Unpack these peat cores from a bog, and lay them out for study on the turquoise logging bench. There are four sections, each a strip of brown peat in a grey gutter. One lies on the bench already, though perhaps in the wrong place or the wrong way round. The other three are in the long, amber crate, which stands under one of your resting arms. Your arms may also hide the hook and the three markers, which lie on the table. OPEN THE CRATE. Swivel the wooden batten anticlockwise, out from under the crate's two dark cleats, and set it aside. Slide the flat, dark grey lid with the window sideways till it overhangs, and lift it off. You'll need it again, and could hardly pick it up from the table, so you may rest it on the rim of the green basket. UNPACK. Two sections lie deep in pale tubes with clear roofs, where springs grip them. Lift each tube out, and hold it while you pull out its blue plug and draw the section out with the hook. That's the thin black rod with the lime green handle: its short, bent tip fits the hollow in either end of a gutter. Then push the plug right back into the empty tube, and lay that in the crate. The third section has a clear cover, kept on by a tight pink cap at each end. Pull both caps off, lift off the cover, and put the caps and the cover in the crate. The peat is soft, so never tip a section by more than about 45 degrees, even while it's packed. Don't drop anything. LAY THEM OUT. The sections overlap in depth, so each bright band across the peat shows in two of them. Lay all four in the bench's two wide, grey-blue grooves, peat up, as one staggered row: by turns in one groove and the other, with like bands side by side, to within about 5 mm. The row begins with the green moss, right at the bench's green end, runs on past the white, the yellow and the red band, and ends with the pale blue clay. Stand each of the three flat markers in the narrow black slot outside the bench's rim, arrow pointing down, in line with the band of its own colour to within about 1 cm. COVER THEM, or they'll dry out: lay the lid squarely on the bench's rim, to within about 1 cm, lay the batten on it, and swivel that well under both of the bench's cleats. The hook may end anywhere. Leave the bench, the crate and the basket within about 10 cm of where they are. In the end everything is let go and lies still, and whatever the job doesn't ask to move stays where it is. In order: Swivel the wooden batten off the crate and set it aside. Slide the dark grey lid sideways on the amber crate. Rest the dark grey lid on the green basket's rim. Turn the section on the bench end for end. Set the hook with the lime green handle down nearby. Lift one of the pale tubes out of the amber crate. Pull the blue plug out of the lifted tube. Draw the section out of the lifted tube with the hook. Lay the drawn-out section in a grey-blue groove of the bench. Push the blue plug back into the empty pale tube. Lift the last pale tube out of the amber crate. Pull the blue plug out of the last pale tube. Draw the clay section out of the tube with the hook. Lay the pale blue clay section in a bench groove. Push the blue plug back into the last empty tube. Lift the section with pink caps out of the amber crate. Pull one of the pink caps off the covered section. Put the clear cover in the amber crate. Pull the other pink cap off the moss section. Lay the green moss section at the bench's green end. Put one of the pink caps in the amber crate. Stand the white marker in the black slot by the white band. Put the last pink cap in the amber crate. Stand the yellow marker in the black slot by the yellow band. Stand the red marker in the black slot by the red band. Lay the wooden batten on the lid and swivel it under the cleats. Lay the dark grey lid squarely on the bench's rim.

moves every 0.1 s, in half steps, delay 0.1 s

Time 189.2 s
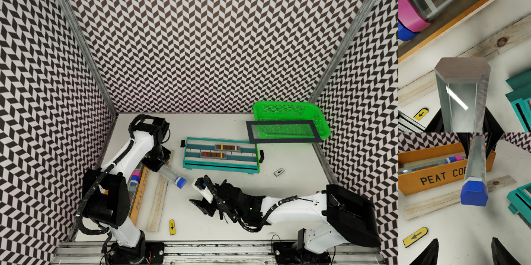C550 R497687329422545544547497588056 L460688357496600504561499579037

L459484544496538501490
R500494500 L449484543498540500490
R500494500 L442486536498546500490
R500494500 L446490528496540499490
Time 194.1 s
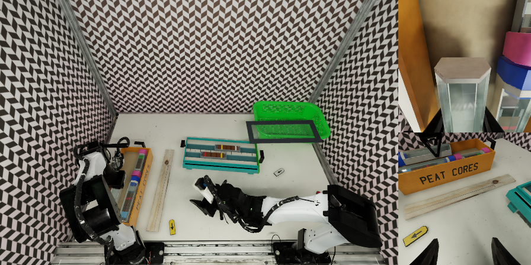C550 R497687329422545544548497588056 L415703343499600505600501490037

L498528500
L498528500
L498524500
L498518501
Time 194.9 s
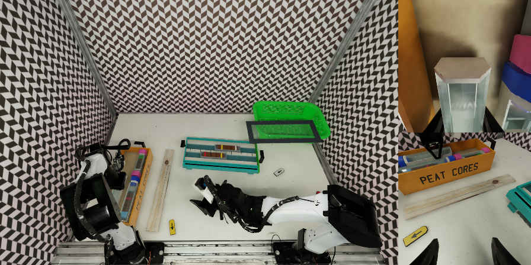C550 R497687329422545544548497588056 L415707343499600506600502490037

L499510498
L500506498
hold
hold
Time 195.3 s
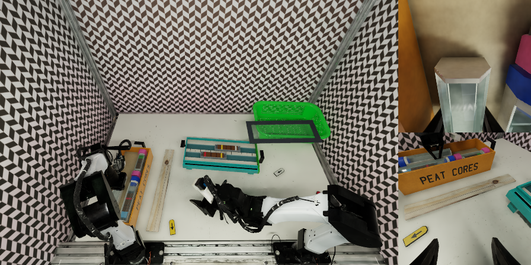C550 R497687329422545544548497588056 L415708343499600504600502490037

hold
hold
L500500500500500500514
L500500500500500500508
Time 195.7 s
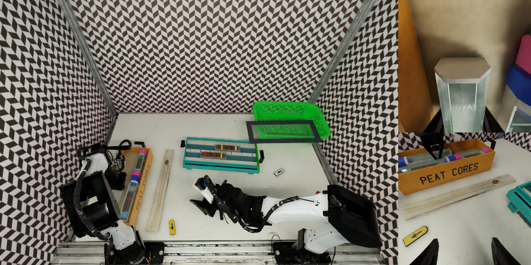C550 R497687329422545544548497588056 L414708343498600504600502491037

L500500500500500500505
hold
hold
hold
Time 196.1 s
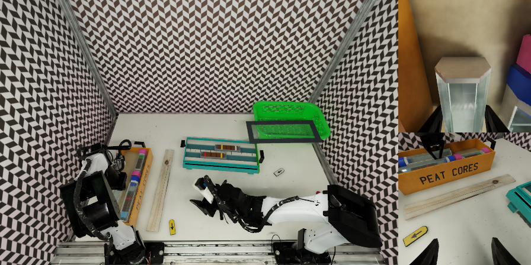C550 R497687329422545544548497588056 L414708343498600504600502491044

hold
L500492500
L500484500
L500470500
L500456502
L499434506
L497418505
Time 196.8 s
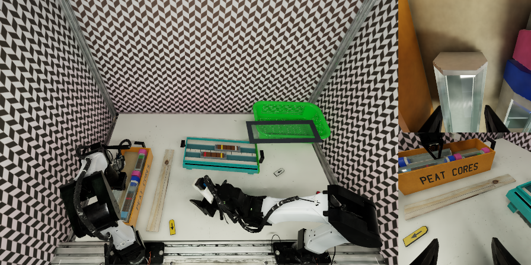C550 R497687329422545544548497588056 L415706342499600502600501491044

L503422495508500500500
L508434481513500499500
L520442457519500498500
L530442443526502496500
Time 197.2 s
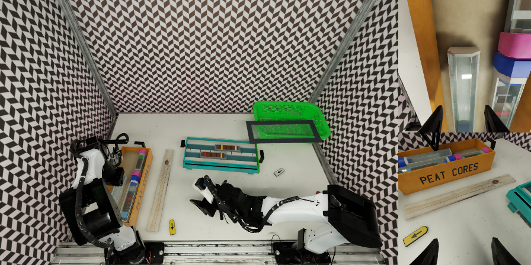C550 R497687329422545544548497588056 L415696342497600507600504491044

L540454427528502494500
L545466422530504493500
L545478428529506492500
L541496438529508492500
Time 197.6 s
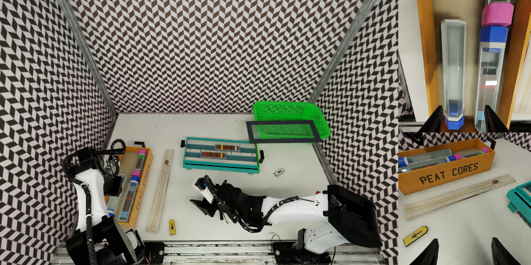C550 R497687329422545544548497588056 L419689330496598521600505494044

L538506451527510492500
L534514459524510493500
L530510470522512495500
L525506479519512496500
